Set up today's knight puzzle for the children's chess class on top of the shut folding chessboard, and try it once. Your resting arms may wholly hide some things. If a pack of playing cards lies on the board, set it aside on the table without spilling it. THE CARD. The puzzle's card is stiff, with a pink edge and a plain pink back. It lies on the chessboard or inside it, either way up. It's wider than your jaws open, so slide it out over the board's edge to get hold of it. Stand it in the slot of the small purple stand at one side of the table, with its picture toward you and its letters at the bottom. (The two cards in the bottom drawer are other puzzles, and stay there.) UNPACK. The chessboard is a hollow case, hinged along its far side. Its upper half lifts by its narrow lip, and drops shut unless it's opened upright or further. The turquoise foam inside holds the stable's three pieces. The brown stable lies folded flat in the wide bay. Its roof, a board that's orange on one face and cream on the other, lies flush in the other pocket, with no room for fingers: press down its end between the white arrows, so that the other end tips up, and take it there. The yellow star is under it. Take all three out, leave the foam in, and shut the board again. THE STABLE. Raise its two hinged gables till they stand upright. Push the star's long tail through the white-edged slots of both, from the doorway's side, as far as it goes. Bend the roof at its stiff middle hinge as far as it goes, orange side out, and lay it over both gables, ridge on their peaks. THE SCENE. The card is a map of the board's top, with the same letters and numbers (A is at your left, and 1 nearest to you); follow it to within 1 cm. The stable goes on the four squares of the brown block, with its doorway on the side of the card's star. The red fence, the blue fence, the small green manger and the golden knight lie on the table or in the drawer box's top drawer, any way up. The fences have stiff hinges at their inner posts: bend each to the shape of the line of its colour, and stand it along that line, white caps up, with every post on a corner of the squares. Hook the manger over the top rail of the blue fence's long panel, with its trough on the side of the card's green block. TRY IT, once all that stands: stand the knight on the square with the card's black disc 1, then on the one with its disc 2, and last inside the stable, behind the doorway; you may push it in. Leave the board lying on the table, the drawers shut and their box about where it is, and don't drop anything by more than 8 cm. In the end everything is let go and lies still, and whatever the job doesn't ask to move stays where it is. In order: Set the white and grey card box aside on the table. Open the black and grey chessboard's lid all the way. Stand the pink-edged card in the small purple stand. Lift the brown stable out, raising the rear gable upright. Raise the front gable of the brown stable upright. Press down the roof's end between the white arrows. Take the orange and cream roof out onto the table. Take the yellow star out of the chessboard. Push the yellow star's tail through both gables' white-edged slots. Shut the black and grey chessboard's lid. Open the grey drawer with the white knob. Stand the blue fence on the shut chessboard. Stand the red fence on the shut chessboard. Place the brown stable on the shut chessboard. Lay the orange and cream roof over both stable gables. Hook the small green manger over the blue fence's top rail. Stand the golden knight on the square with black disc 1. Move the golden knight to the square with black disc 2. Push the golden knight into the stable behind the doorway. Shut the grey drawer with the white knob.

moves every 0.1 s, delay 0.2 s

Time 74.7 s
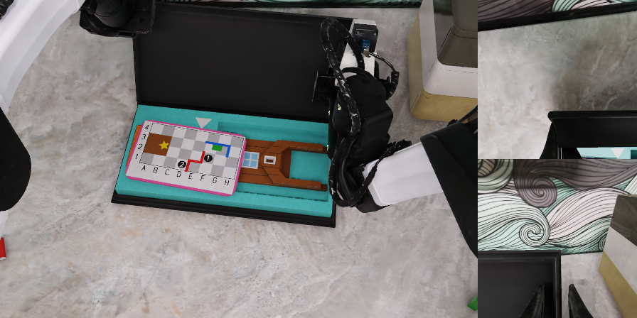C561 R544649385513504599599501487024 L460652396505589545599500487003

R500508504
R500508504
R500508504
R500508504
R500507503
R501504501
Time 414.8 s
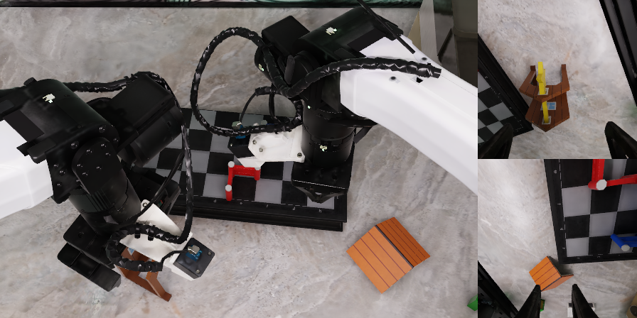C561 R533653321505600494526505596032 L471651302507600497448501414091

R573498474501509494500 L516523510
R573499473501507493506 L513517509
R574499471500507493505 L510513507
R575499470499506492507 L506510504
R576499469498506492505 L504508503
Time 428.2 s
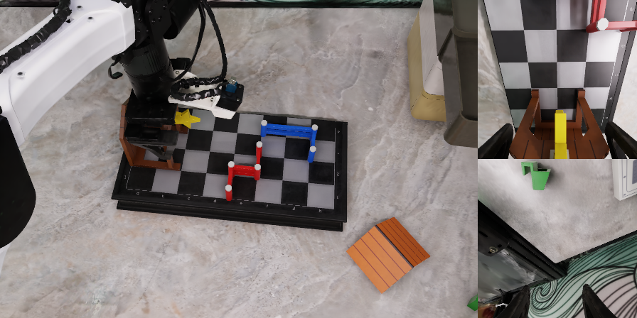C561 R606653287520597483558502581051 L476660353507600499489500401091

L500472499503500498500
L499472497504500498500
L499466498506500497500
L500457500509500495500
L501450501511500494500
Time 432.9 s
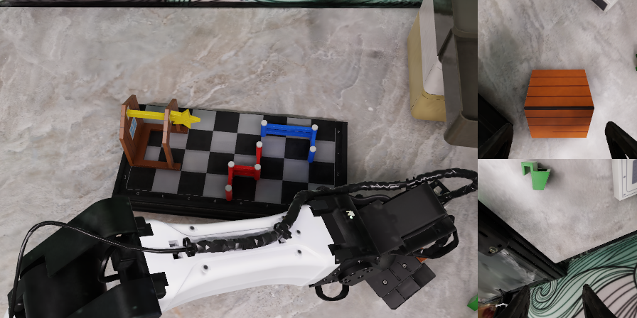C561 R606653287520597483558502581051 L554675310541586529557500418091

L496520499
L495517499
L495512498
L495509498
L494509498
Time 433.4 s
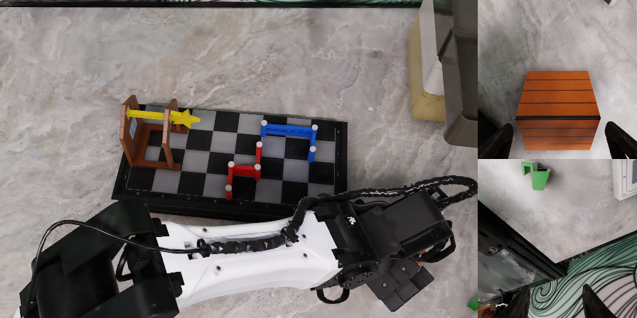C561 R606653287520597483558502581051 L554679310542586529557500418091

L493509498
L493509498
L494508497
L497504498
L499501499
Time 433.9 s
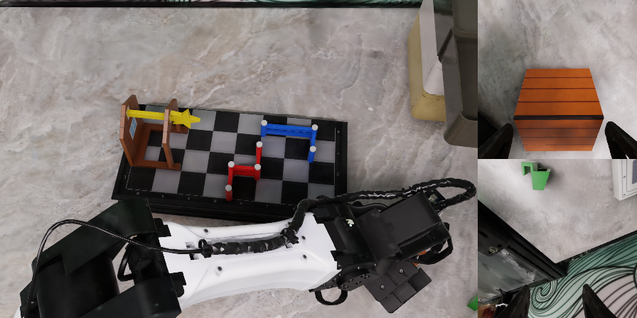C561 R606653287520597483558502581051 L553681310541587528557500418091

hold
hold
L500500499500501500460
L500500500500501500460
L500500500500501500460
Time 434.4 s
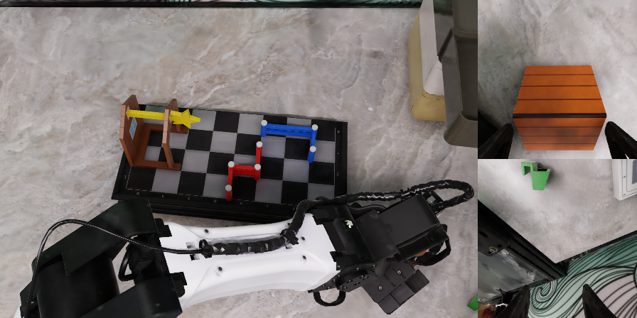C561 R606653287520597483558502581051 L553681309540587528557500418077

L500500500500501500460
L500500499500501500460
hold
hold
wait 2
L500493499
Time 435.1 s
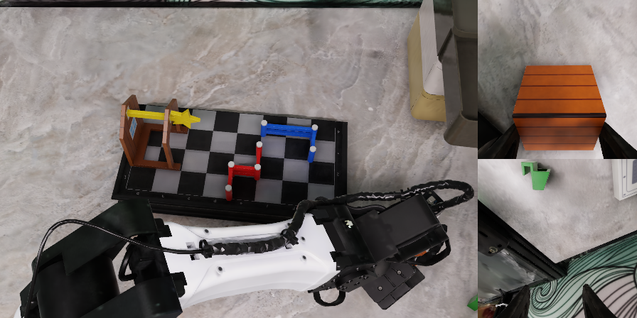C561 R606653287520597484558502581051 L553681309540587528557500418077

L499487499
L499471499
L499456499
L499440499
L503424501
L503414502504500493490
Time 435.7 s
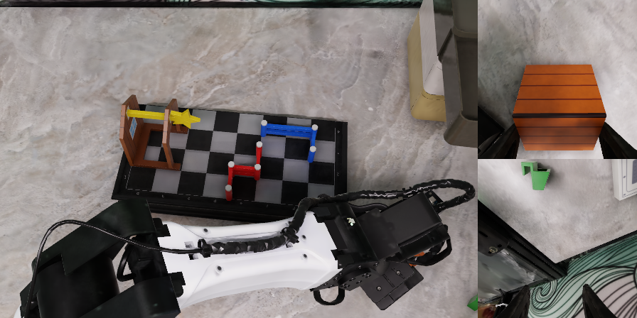C561 R606653287520597484558502581051 L552679309537589527557501418077

L500411502506499490490
L487415506511496485490
L479418513515493480490
L464423522517488477490
L460422531518484474490
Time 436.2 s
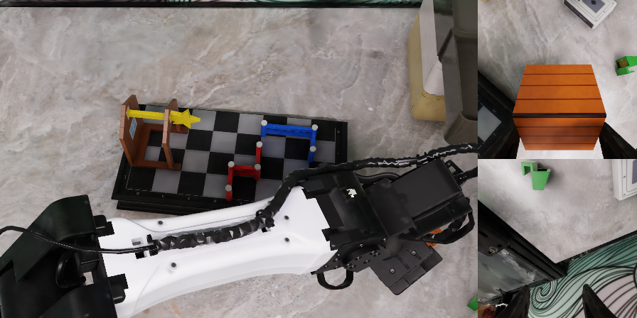C561 R606653287520597484558502581051 L549657309543584531557501418077

R496503502 L453424541516480473490
R492506503499500499500 L447426548513477473490
R485513506498500497500 L441433547510476475490
R478521507497501496500 L438439544507476478490
R470531507495502494500 L435449541503477481490
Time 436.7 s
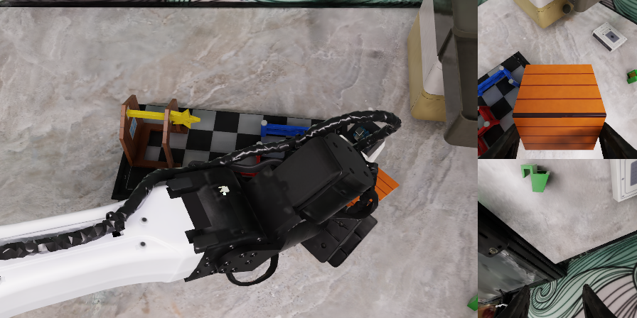C561 R604653288521596484558500582051 L527641320551569551572498430077

R466536508494504493500 L433456540500477484490
R466536510495506491500 L431465538497477487490
R468534510496508491500 L429473534494479491490
R476528508498508491500 L428486529490480496490
R481523505499508492500 L427496527487480500490
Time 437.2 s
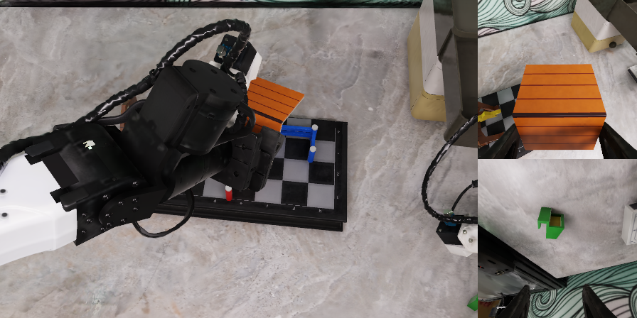C561 R590665293528593477554504584051 L499630337543564564588486455077

R489516501500507494500 L431507524483481506490
R493512498499505495500 L435512523481481511490
R498509496499504497500 L455517516483486513490
R500507495498502497500 L470523506484491514490
R501506494498501498500 L482517498488495512490
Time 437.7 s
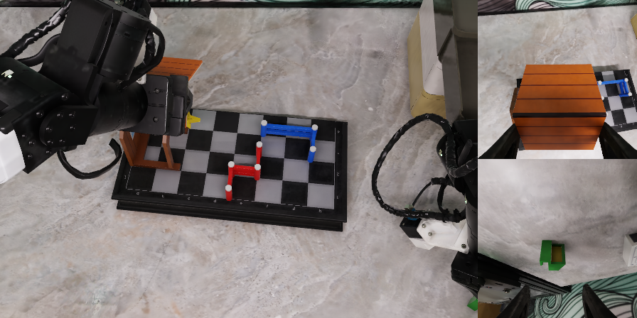C561 R584670296532592476559501581051 L472636350519579558598490483077

R501505493497500498500 L488505499493496509490
R501505493497500498500 L492493502499497505490
R501505493497500498500 L495487504502498503490
R501504494497500498500 L496486504503498502490
R501502496 L497486505503498501490
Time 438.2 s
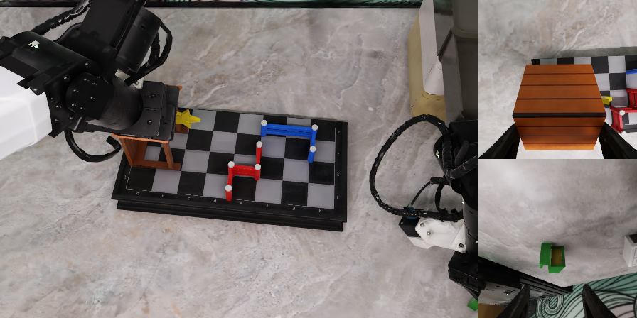C561 R584671296532591475560501580051 L468645349508588546599499486077

R501501498 L497486506503498501490
L497486506503498501490
L498488505503498500490
L498493502
L498498500
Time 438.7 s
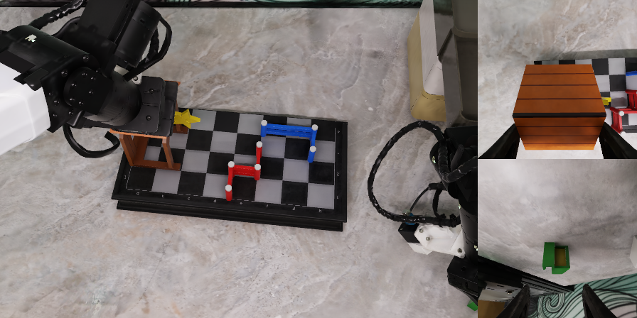C561 R585672295534590474560501580051 L468642350507587548599500487077

hold
L500498500
L501498500
L501498500
L501498501
L500498501
L500498501
L501498500
hold
L501503500
L500509500
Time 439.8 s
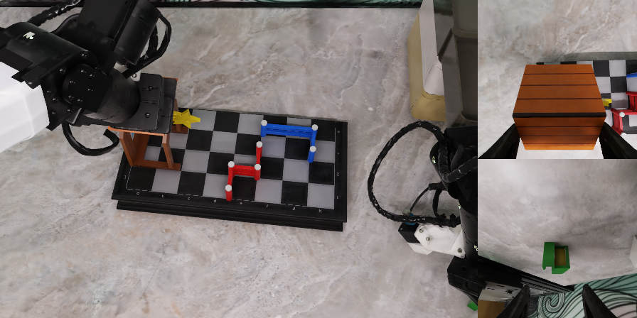C561 R585672295534590474560501580051 L468642350506587548599500487077

L500514500
L500519499
L499519498
L500516499
L500513500
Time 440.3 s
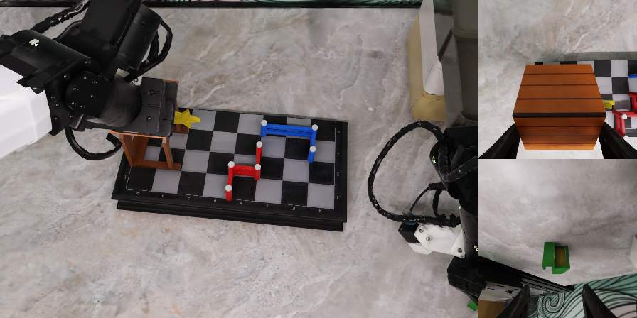C561 R585672295534590474560501580051 L468645350506587548599500488077

L500512500
L500512499
L500513498
L499513498
L499513498
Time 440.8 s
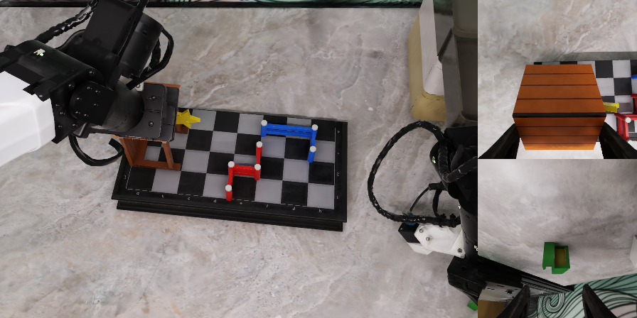C561 R585672295534590474560501580051 L468647350507587549599500488077

L499512498
L499511498
L499510497
L499510497
L499510497
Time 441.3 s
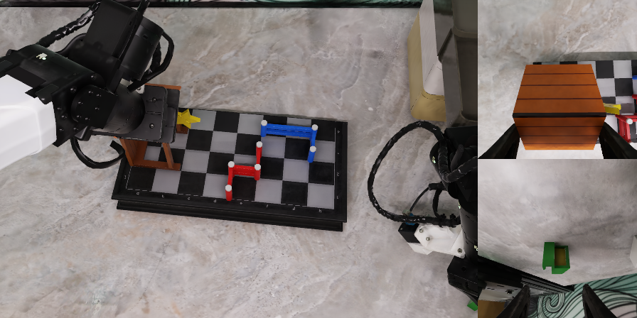C561 R585672295534590474560501580051 L468648350507586550599499488077

L499510497
L499508497
L500505499
L500503500
hold
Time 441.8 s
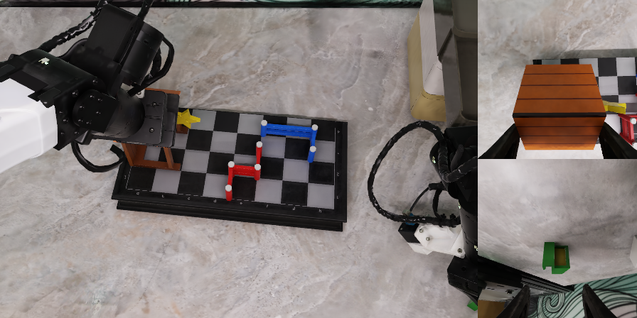C561 R585672295534590474560501580051 L468650350506587549599500488077

L500502499
hold
L500501500500500500517
L500501500500500500517
L500501500500500501515
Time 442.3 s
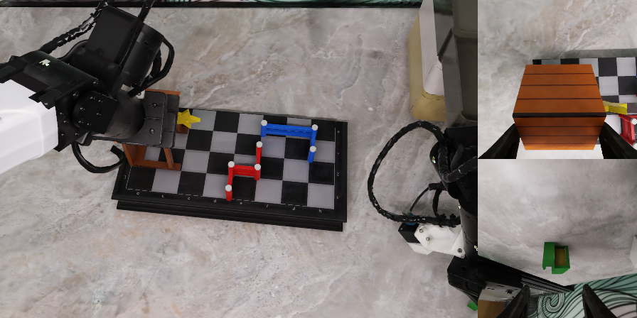C561 R585672295534590474560501580051 L468650350506587549599500488077

hold
L499501499
L498501499
L498502499
L499501499
L499501499
L499501499
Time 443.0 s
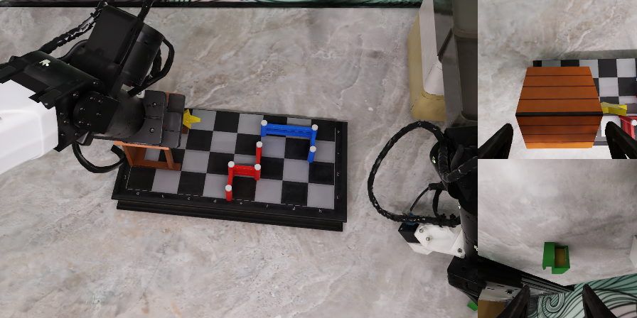C561 R585672295534590474560501580051 L468650350506587550599500488091

L499502499
hold
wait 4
R500507500 L501495496
R501514500 L501489493
R501519500500501500500 L500480491
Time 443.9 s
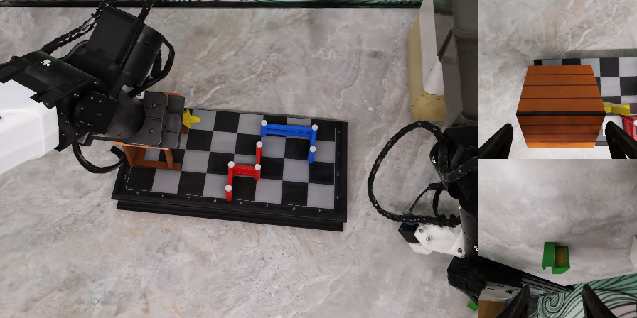C561 R585672295534590473560501580051 L467650350505587549599501488091

R501520503 L501469491
R501518505 L500461490504502497500
R502517506503501501500 L499456489506503496500
R501513505503501501500 L491469479510507495500
R501510505 L486483473513512494500
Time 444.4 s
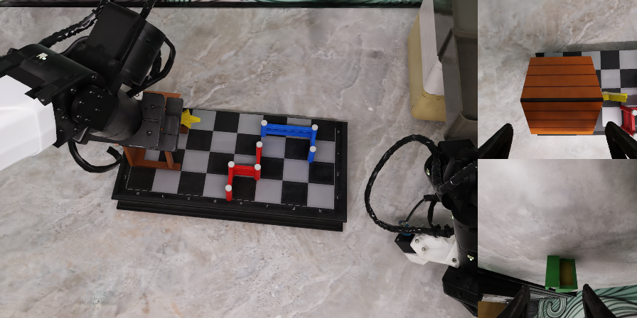C561 R585678293534590472560503580051 L466646346504588547599502488091

R501506505 L482498465516517493500
R501504504 L485501467518521492500
R501503503 L487497473522522490500
R501503502 L491493476524524489500
R501503502500501500460 L493493476524525489500
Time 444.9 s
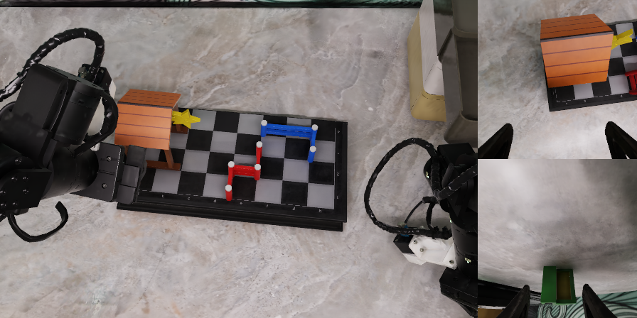C561 R585680294533590473561501580051 L456649330516582555596499473091

R500502501500500500460 L494493475524526490500
R500501501500500500467 L497492478522524492500
R500501501500500500470 L500491480520523493500
R500501501500500500470 L506489486517520495500
R500501501500500500470 L508490490514518496500
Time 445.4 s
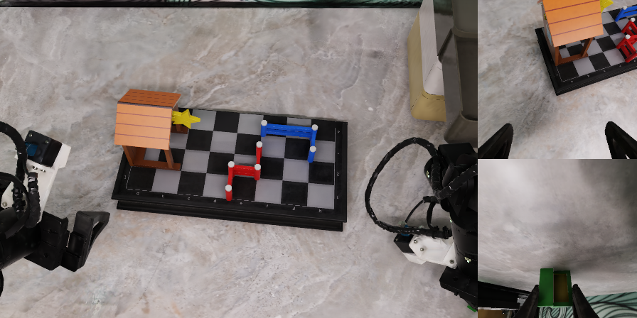C561 R585681294533590473561501579031 L447653318535567565589498455091

L511488494511515497500
L510489498508511497500
L510489500507508497500
L508489501506506498500
L507489501506505498500
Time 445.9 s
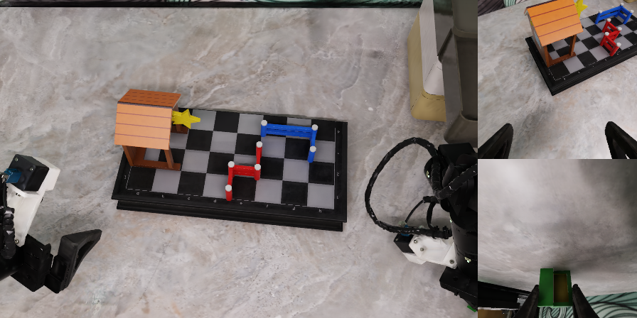C561 R585681294533590473561501579031 L447653315544561566584499445091

L506489502506505498500
L505490502506504498500
L503492502504502498500
L502496501
hold
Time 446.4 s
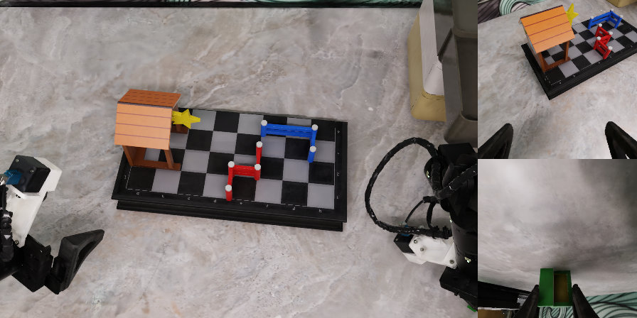C561 R585681294533590473561501579031 L449650315547558567581500442091

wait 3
R500495501
R500488501
R498472502502501501490
R496455503503501501490
R482446512514507505490
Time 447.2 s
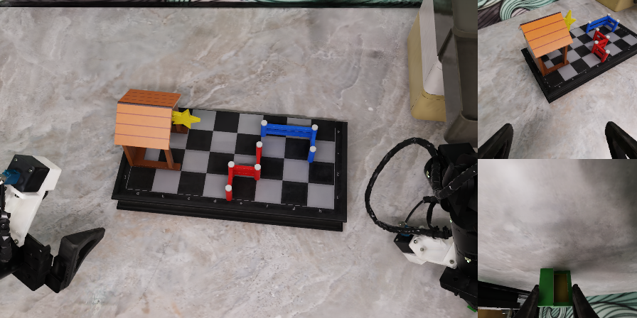C561 R585680294533590472561502579031 L449650315548557567581501441091

R469445516523514508490
R459456517528519512490
R455465519531522514490
R454473522533525515490
R453476528536526516490
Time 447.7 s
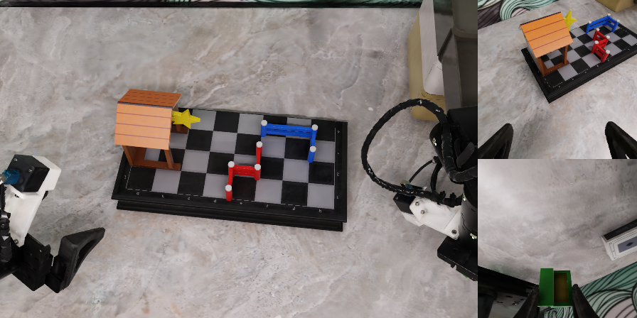C561 R576663302524597496570486570031 L449650315548557567581500441091

R452479533538527517490
R453482534539528518490
R454485536540529518490
R456484539542530518490
R456483543544531519490
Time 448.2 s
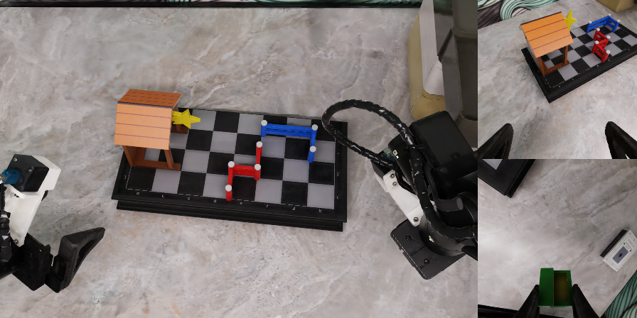C561 R558659309512595530586475544031 L449650316548557567581500442091

R457481545546531520490
R457482546547531521490
R457484546547531522490
R459486544547530523490
R460487542547529523490
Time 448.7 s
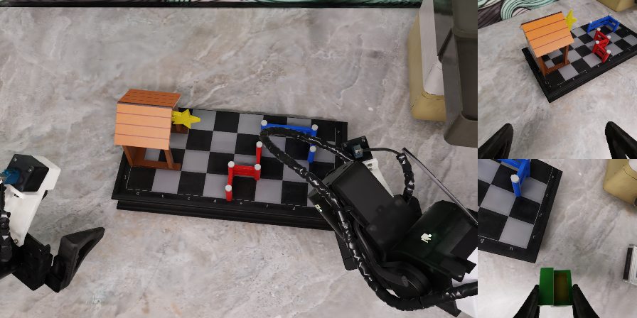C561 R542661320515576564596474508031 L449650316548557567581500442091

R469488535541524521490
R477487528534519519490
R486483520527514517490
R490483515521510514490
R493484509515507511490
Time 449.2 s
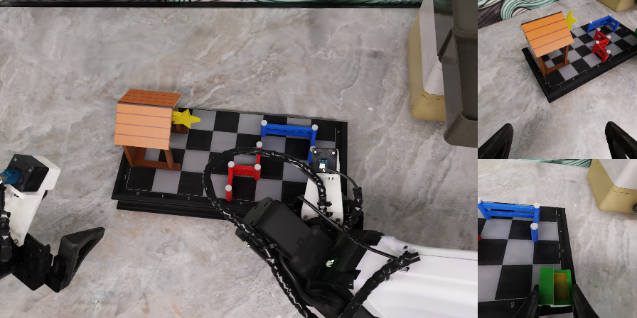C561 R532666330523551583597488480031 L449650316548557567581500442091

R495485506511505508490
R496485504509504506490
R497486504508503505490
R497486503508503505490
R497487503507502504490
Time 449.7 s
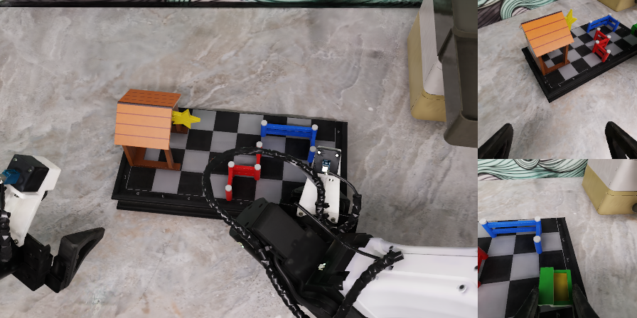C561 R531665331524547585597494475031 L449650315548557567581500442091

R497489502506502504490
R498491502504501503490
R499494501503501502490
R500496501
R500497500
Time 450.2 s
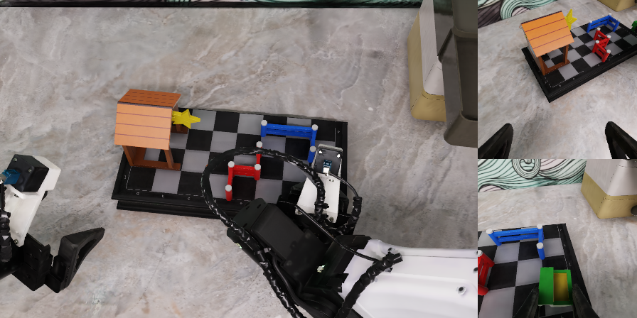C561 R530663332525542587596499473031 L449650315548557567581500442091

R500498500
hold
hold
hold
hold
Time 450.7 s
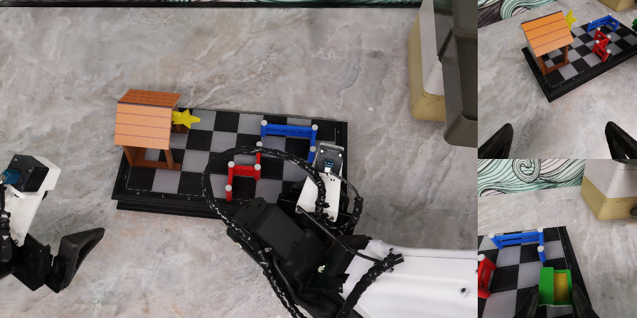C561 R530662332525541588596500473031 L449650315548557567581500442091

hold
R500507500
R500512500
R500518501
R499522502
R499521502
R499517502
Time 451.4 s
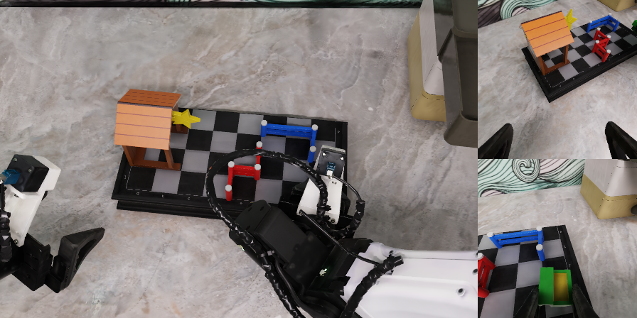C561 R531665332524541588596501473031 L449650315548557567581500442091

R499512502
R499511502
R500511501
R500510501
R501509500
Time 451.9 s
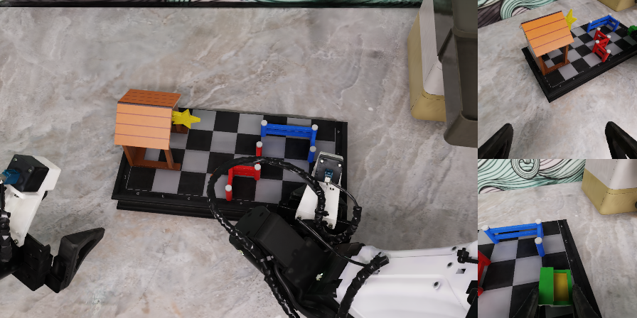C561 R530667332524541588596502473031 L449650315548557567581500442091

R501509500
R501509500
R501509500498500498490
R501508500
R500504501
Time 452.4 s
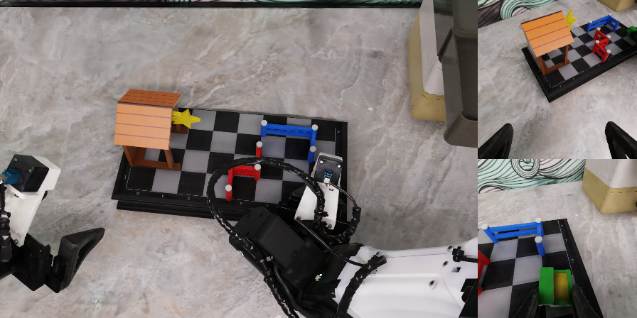C561 R530669332524541588596501473031 L449650315548557567581500442091

hold
R500501501499500500522
R499501500499500500522
R499501500499499500520
hold
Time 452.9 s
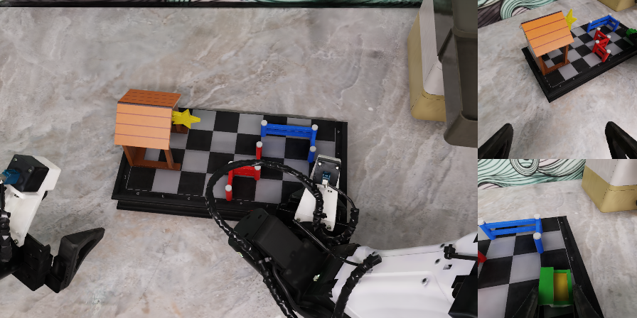C561 R531670332525541588596500473050 L449650315548557567581500442091

hold
hold
hold
hold
hold
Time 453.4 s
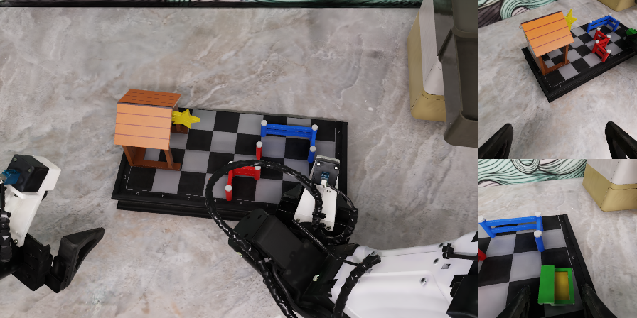C561 R530670332524542587597500474051 L449650315548557567581500442091

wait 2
R500492500
R500486500
R500474500
R499464501
R498458502
R500458501
R502463499
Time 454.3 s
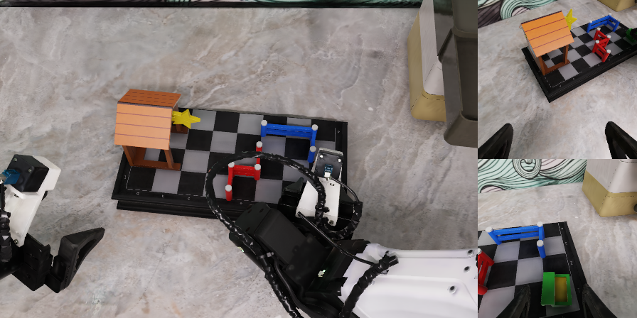C561 R530661332523541588597502474051 L449650315548557567581500442091

R504467498498501497500
R504479499492490492500
R504490500485479489500
R504499501480470486500
R501508499477464484500
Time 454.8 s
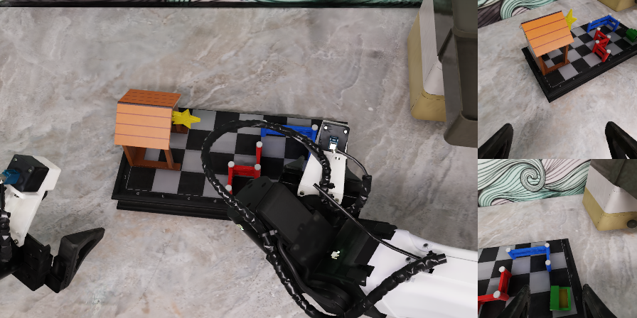C561 R530649333519545587598499480051 L449650315548557567581500442091

R496515496476459482500
R493519494475457482500
R491517492474456483500
R489512493475456485500
R487507494476455487500
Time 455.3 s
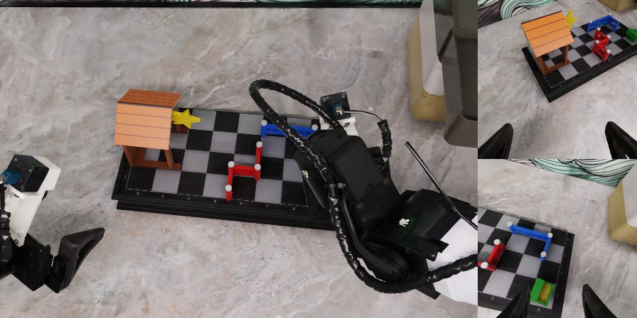C561 R534653334497568573596481522051 L449650315548557567581500442091

R488510492475455487500
R491515488473455486500
R493516486473456486500
R495514484473456486500
R497513483472457487500
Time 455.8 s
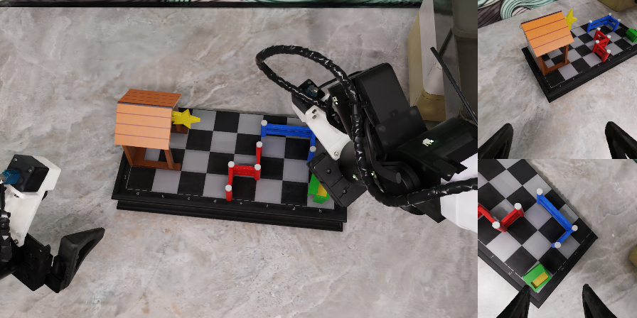C561 R533655337481588544571481568051 L449650315548557567581500442091

R499511482475463489500
R500510480478470491500
R502507479483478494500
R501505481487484496500
R501502486491490499500
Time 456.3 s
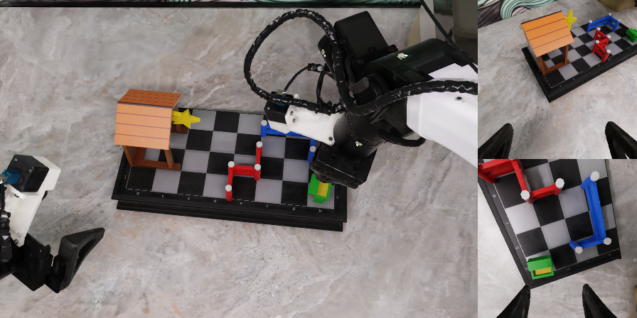C561 R532658336483598513535493593051 L449650315548557567581500442091

R500502490493494500500
R499501492494497501500
R497501494495498501500
R497501495495499502500
R498501496496500502500
